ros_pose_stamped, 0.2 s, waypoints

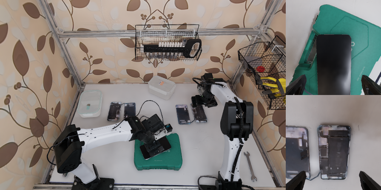R 458 -270 75, 17 2 -99, 12 -99 0, 91. L 183 10 114, 18 -32 -93, -89 -46 -1, 90. Camera -176 18 893, 66 7 -75, 7 -100 -4
right_pose: {position: {x: 0.4582, y: -0.2696, z: 0.0747}, orientation: {x: -0.995, y: -0.058, z: -0.085, w: 0.004}}
right_gripper: {position: 0.0912}
left_pose: {position: {x: 0.1826, y: 0.0105, z: 0.1140}, orientation: {x: 0.839, y: -0.511, z: 0.162, w: 0.092}}
left_gripper: {position: 0.0904}

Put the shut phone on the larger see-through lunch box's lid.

right_gripper: {position: 0.0915}
left_pose: {position: {x: 0.1816, y: 0.0097, z: 0.0859}, orientation: {x: 0.845, y: -0.504, z: 0.153, w: 0.092}}
left_gripper: {position: 0.0912}
